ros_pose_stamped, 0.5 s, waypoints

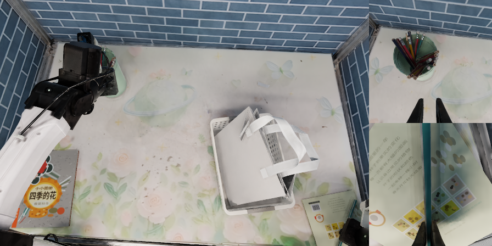R 108 -488 26, 9 -4 -100, -47 -88 -1, 5. L 482 240 223, 67 10 -73, 16 -99 1, 16. Camera 147 -1 796, 34 1 -94, 6 -100 1
right_pose: {position: {x: 0.1080, y: -0.4880, z: 0.0258}, orientation: {x: 0.970, y: -0.240, z: 0.046, w: 0.008}}
right_gripper: {position: 0.0052}
left_pose: {position: {x: 0.4819, y: 0.2396, z: 0.2230}, orientation: {x: -0.927, y: -0.074, z: -0.366, w: 0.025}}
left_gripper: {position: 0.0161}

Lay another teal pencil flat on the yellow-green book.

right_pose: {position: {x: 0.1080, y: -0.4916, z: 0.0214}, orientation: {x: 0.968, y: -0.248, z: 0.040, w: 0.014}}
right_gripper: {position: 0.0202}
left_pose: {position: {x: 0.4819, y: 0.2395, z: 0.2231}, orientation: {x: -0.927, y: -0.074, z: -0.367, w: 0.025}}
left_gripper: {position: 0.0156}
